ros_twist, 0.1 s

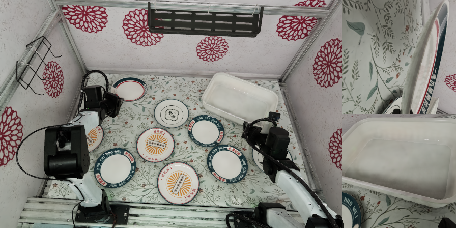R 341 -297 150, 90 2 -43, -8 -97 -21, 85. L 473 299 113, 76 -33 -56, 51 -22 83, 4. Camera -117 49 900, 56 1 -83, 5 -100 2

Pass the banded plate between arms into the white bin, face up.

right_twist: {linear: {x: -0.022, y: 0.082, z: 0.067}, angular: {x: 0.35, y: 0.25, z: 0.17}}
right_gripper: {position: 0.084}
left_twist: {linear: {x: -0.048, y: -0.134, z: 0.017}, angular: {x: -0.04, y: -0.07, z: -0.40}}
left_gripper: {position: 0.000}
